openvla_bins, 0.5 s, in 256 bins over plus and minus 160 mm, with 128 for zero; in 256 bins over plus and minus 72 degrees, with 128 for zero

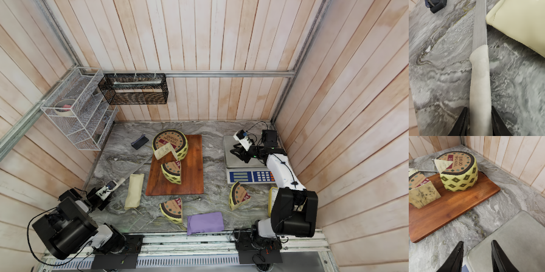R 148 65 843, -72 -5 69, 56 -63 53, 31. L -490 285 884, 13 -17 98, 72 70 2, 27. Camera 890, 0 -63 -77

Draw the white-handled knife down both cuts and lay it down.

128 128 128 128 128 128 80 134 130 125 128 128 128 128
